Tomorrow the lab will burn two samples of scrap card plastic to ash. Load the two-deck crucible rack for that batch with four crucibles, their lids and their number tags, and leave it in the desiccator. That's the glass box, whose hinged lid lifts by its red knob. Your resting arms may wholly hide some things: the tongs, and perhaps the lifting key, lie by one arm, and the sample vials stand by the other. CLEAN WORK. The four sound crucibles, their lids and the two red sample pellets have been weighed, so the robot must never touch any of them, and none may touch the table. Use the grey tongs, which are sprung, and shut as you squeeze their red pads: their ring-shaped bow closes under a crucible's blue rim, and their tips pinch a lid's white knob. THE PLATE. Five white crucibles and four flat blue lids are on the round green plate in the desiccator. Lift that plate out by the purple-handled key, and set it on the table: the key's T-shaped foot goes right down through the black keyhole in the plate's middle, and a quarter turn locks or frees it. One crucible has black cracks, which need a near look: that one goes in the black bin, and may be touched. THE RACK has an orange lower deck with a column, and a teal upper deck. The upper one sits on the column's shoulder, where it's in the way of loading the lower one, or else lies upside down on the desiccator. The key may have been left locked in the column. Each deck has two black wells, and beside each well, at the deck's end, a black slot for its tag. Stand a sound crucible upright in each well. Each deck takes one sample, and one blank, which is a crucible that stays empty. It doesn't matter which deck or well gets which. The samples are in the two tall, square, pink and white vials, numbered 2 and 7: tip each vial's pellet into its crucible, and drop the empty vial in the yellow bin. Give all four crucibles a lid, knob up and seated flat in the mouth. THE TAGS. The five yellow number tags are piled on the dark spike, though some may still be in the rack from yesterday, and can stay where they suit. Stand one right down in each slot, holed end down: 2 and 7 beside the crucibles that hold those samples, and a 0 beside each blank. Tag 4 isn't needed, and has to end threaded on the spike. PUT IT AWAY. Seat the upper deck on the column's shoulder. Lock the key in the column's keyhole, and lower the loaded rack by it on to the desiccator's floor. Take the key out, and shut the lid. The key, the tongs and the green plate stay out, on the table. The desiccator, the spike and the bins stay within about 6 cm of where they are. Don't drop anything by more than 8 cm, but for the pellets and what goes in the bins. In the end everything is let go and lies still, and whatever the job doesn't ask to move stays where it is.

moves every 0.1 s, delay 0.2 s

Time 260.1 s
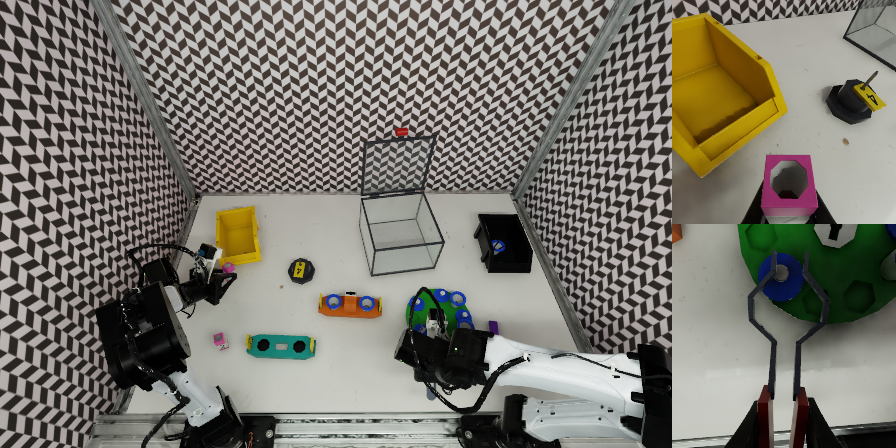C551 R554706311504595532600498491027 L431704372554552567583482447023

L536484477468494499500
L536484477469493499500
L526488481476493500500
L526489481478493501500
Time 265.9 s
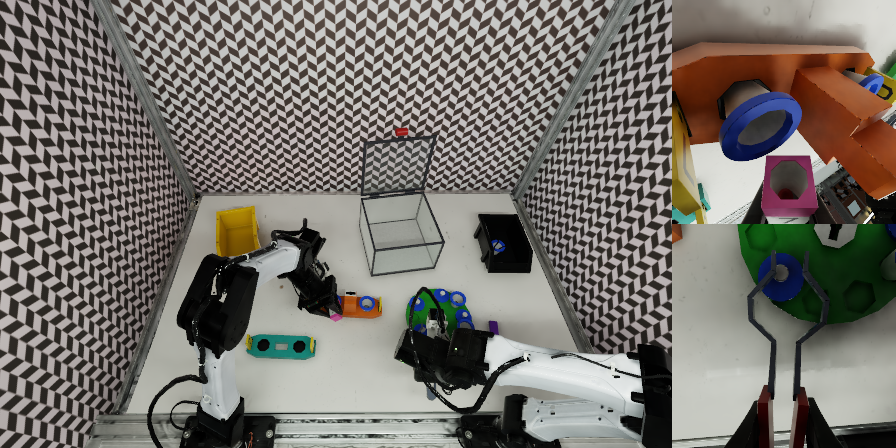C551 R554706311504595532600498491027 L501708344554579471584447514023

hold
hold
hold
hold
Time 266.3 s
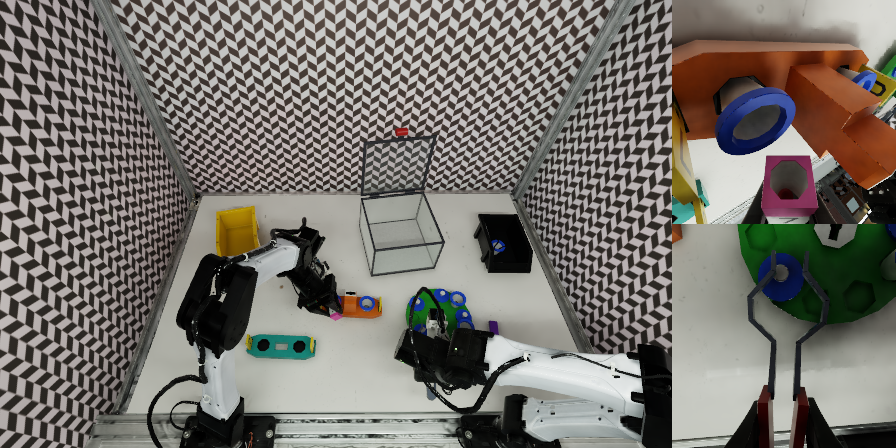C551 R554706311504595532600498491027 L501708344555578470583447514023

L500500500497500499500
L500499500495500499500
L500499500492500498500
L499499498490500499500
L498499497489500499500
L498499496488500499500
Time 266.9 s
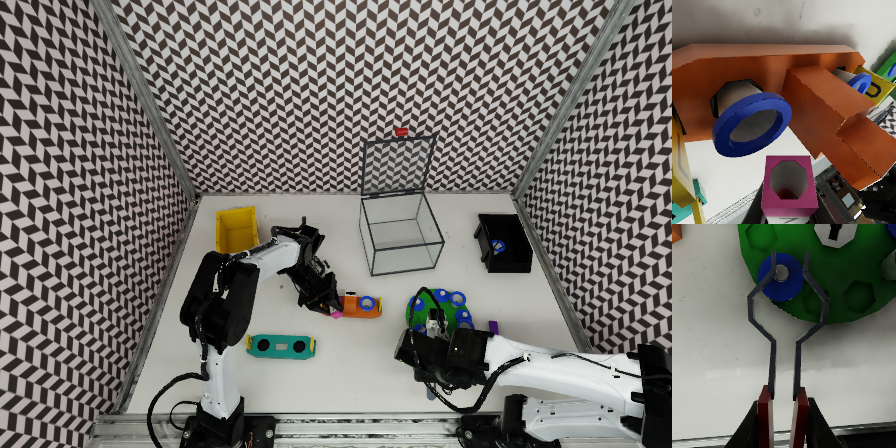C551 R554706311504595532600498491027 L502707345556576467583446516023

L499498495488500499500
L499498495488500499500
L499498494487500499500
L498498494487500499500
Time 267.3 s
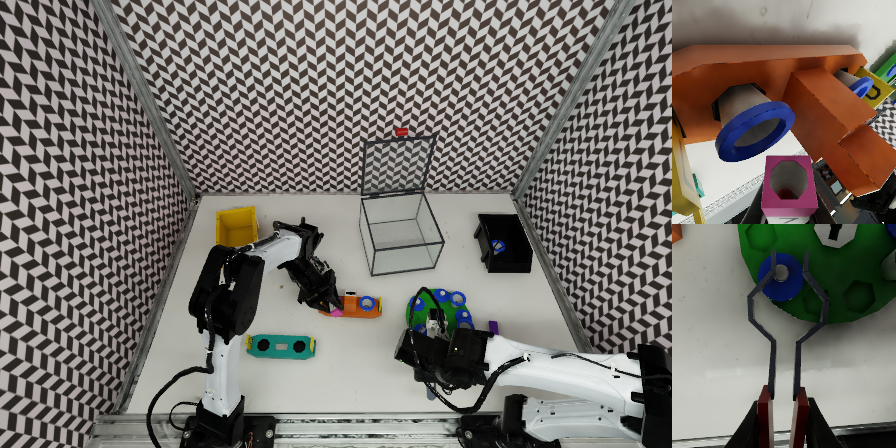C551 R554706311504595532600498491027 L502707346557572461582447521023

L498498494487500499500
L498497494487500499500
L498496494487500499500
L498496494486500499500
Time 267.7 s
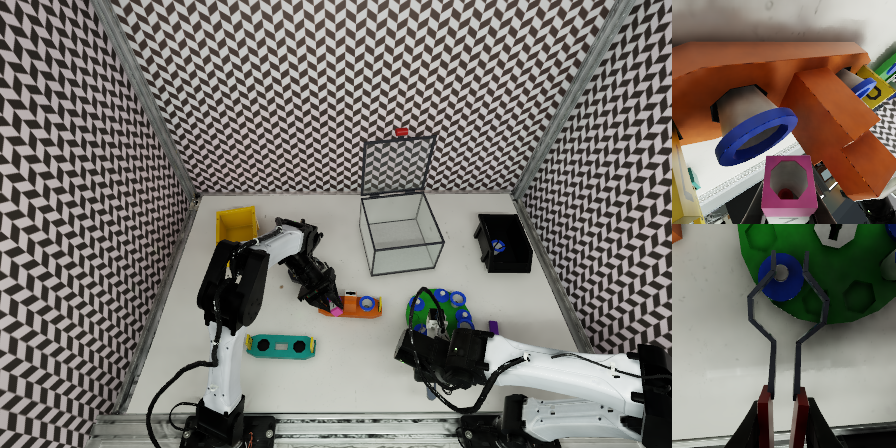C551 R554706311504595532600498491027 L502706346558567454581448526023

L498497493489500499500
L498498492491500500500
L498497491494500500500
L498498493495500501500
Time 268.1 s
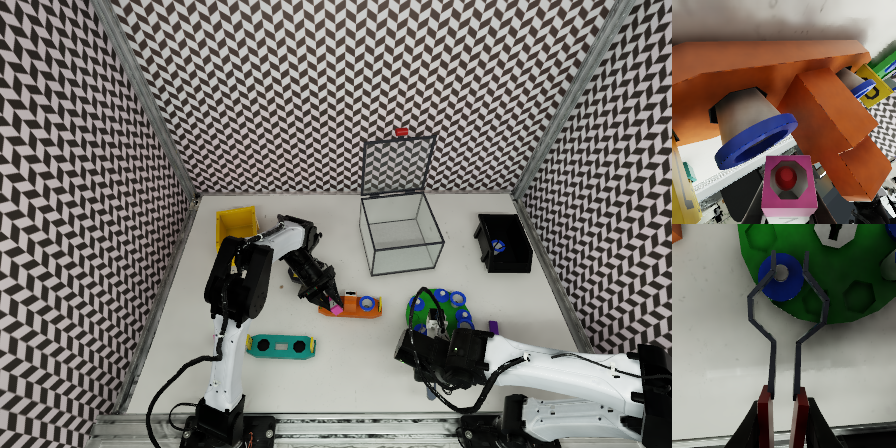C551 R554706311504595532600498491027 L502706347559562448581449530023

L499499494496500501500
L499499495496500501500
L499500496497500501500
L499500497
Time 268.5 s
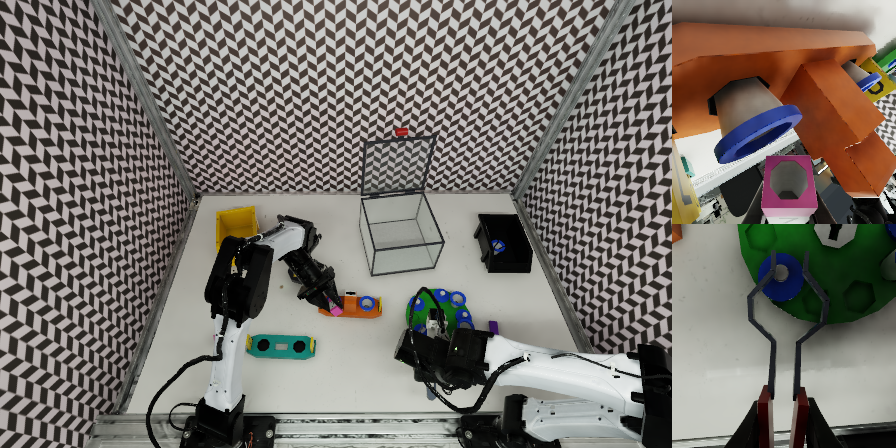C551 R554706311504595532600498491027 L501705345559561447581450531023

hold
hold
hold
hold
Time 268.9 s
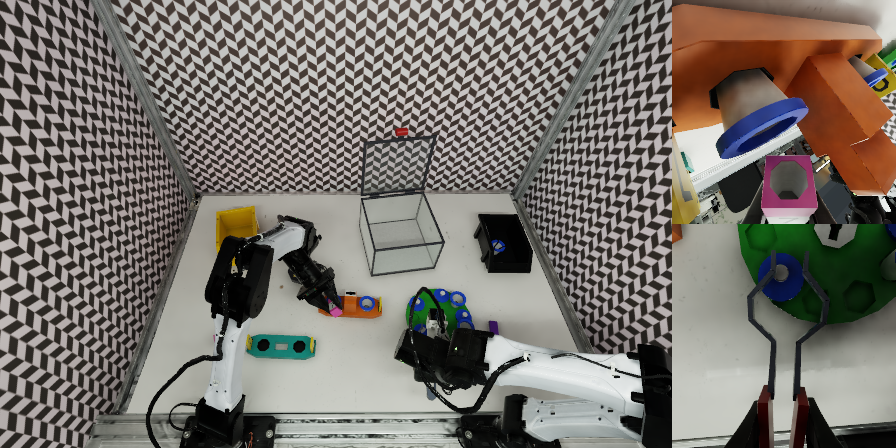C551 R554706311504595532600498491027 L501705345558560446581451532023

R498500499496498498500 L500494499508500501500
R497501498492496496500 L500486499516500502500
R495501498492496497500 L500480498523500503500
R495499498494496499500 L501473502530500503500
R496497497496497500500 L501472507532499504500
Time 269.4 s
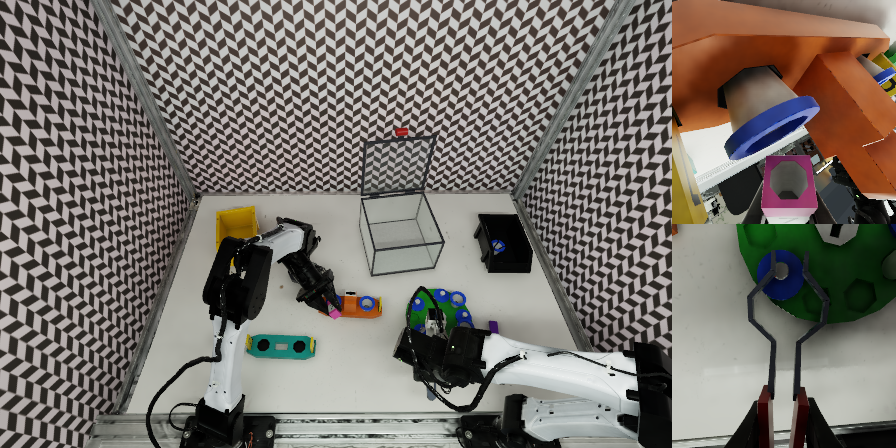C551 R553706311506595529600496492027 L501705343558562448581451531023

R497497498497498500500 L498476510532498506500
R497497499 L487481521529496510500
R496497499 L477482530527495512500
R497498499 L477486530522495511500
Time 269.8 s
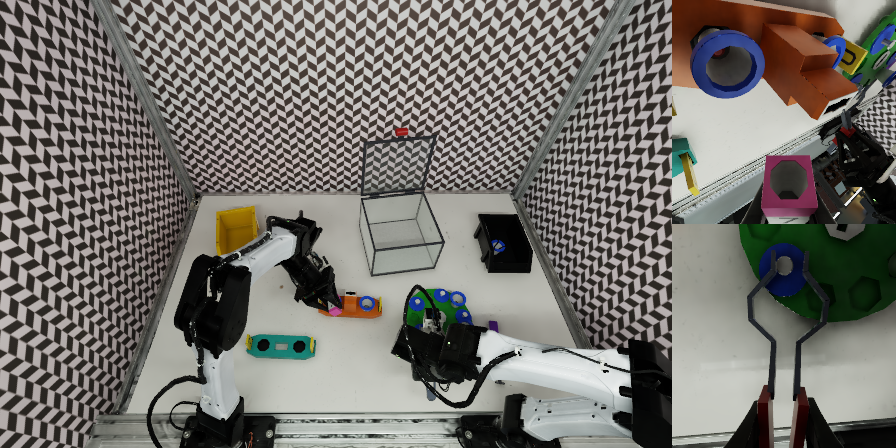C551 R553707311506596527600495494027 L500696342556575466583446516023

R498499499 L472487534521494511500
L468485539522494511500
L466483542523494510500
L463482544524496510500
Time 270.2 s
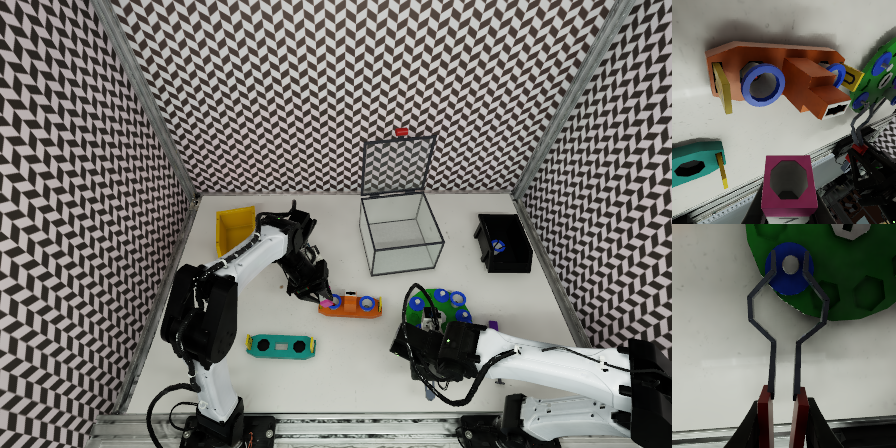C551 R552706311506597525600496495027 L494695348549585479587453512023

L463483543524497510500
L462483544524497511500
L472483535521498509500
L472483537522498509500
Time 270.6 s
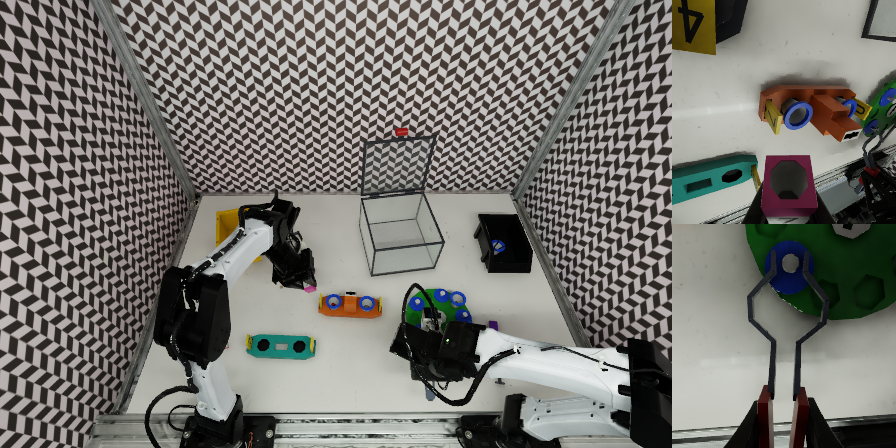C551 R552706311506597525600495495027 L483694357541591492591460512023

L470483539523498509500
L464482545524498510500
L470481540522498508500
L471481541523498508500
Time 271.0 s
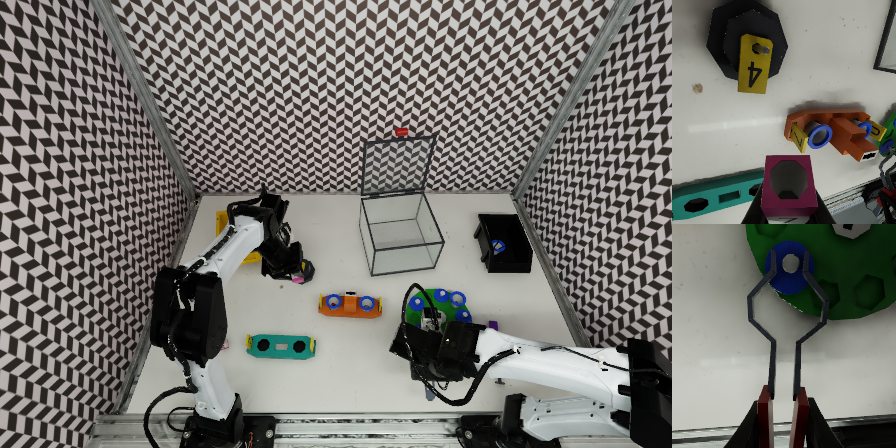C551 R552706311506597525600495495027 L475694364534594502593466510023

L469483542523498509500
L464484546524497511500
L470484540521497509500
L470485541521498510500
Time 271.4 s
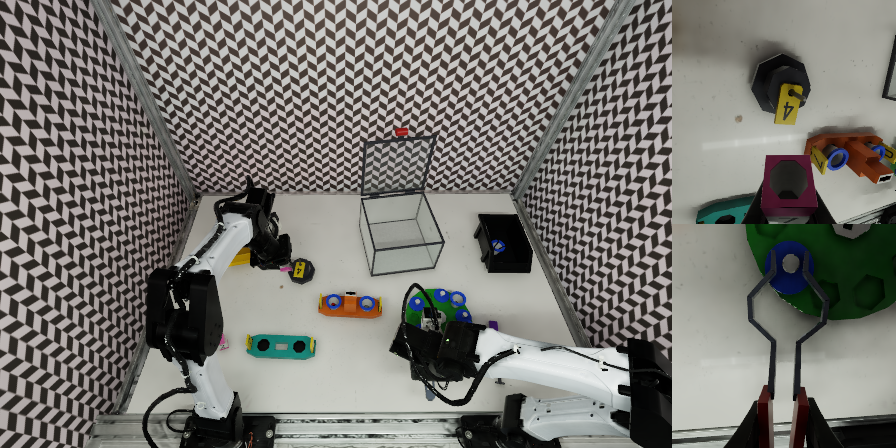C551 R552706311506597525600495495027 L466693372529595514595470508023

L468486544522498510500
L462487549523497512500
L468488543520497510500
L468491543520497511500
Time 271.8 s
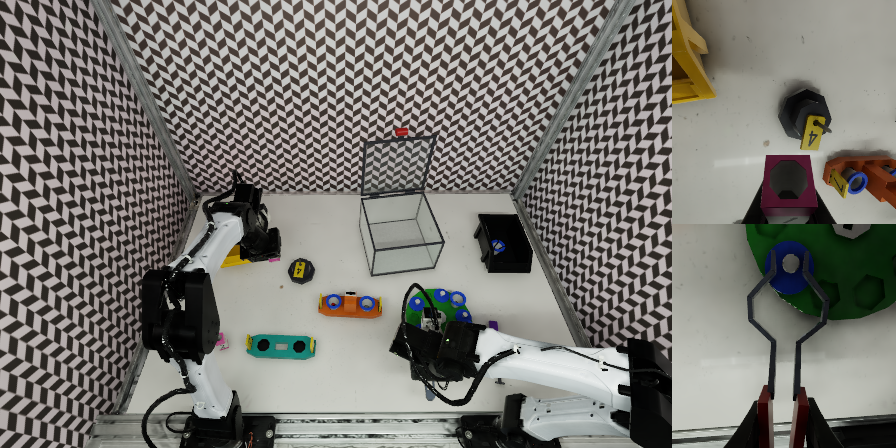C551 R552706311506597525600495495027 L458693380523594526597475507023

L467492545521497511500
L461492549523496512500
L468493541519496511500
L468496539519496511500
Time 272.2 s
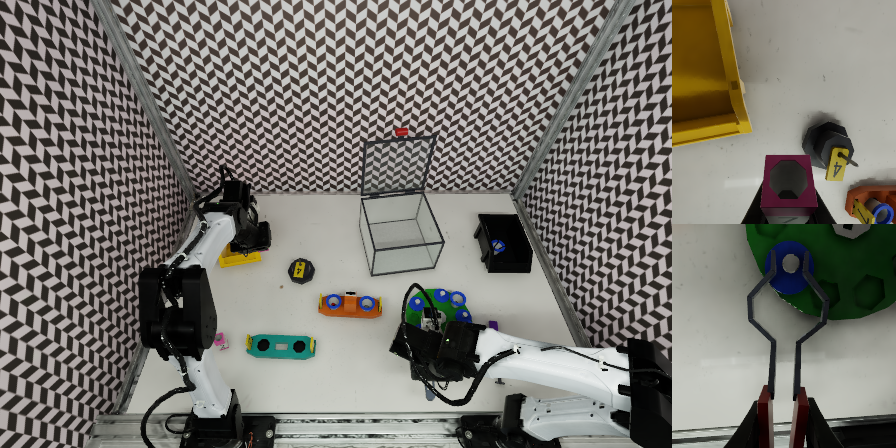C551 R552706311506597525600495495027 L450693389516592537598481506023

L470497538519496512500
L468498538520495512500
L468496536519495511500
L473496533519495511500
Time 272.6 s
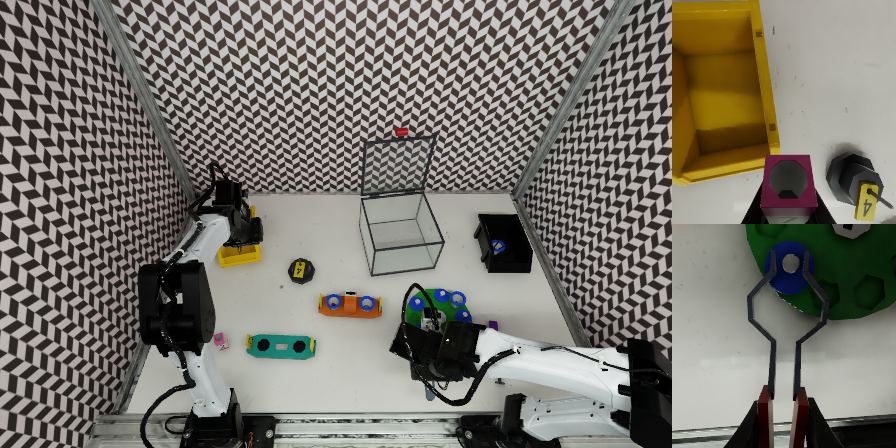C551 R552706311506597525600495495027 L442695396508588547599487507023

L478494530518496510500
L482494527517496509500
L483493525516496508500
L483492523516496508500
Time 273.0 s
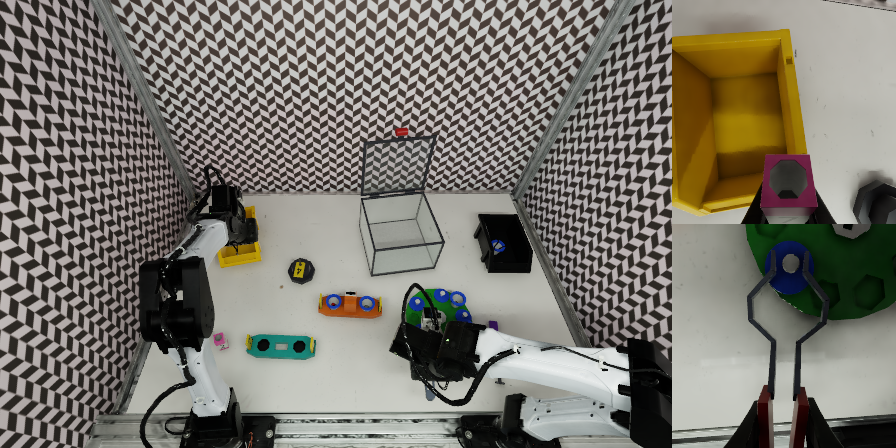C551 R552706311506597525600495495027 L437698401502584555599492508023

L483492521515496508500
L483491521514496508500
L483491521514495507500
L485490519513496507500
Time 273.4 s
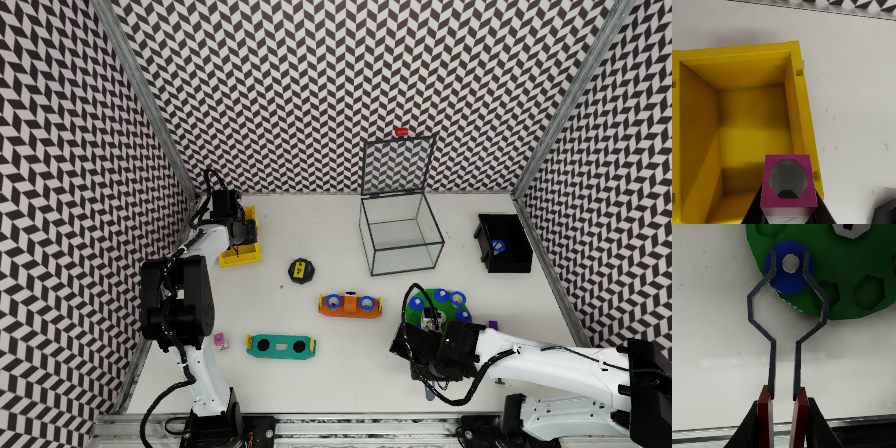C551 R552706311506597525600495495027 L434700404499580560599495509023

L487489515512496506500
L489487514511497505500
L490486513510497504500
L491486513509497504500
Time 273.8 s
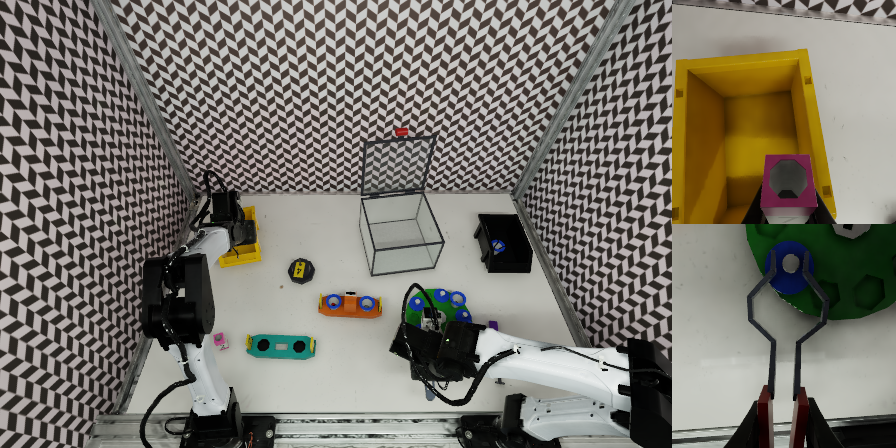C551 R552706311506597525600495495027 L433701406496578563600497509023

L491486512509497504520
L492487511508497504520
L494489509507498503513
L496491507506498502500
